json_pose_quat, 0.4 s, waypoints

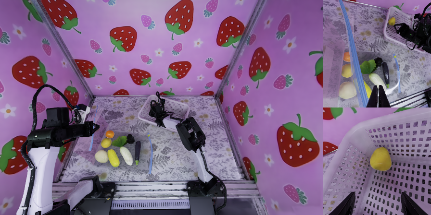R 523 -21 78, 79 19 -58, -8 -91 -41, 69. L 239 265 318, 59 -35 -72, -14 -93 34, 3. Camera -110 -59 900, 63 -1 -78, -1 -100 0
{"right": {"position": [0.523, -0.021, 0.078], "rotation": [0.171, -0.879, 0.129, -0.426], "gripper": 0.069}, "left": {"position": [0.239, 0.265, 0.318], "rotation": [0.188, 0.928, -0.009, 0.321], "gripper": 0.003}}

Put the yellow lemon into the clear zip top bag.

{"right": {"position": [0.537, -0.028, 0.079], "rotation": [0.171, -0.868, 0.161, -0.437]}, "left": {"rotation": [0.187, 0.928, -0.012, 0.322], "gripper": 0.000}}
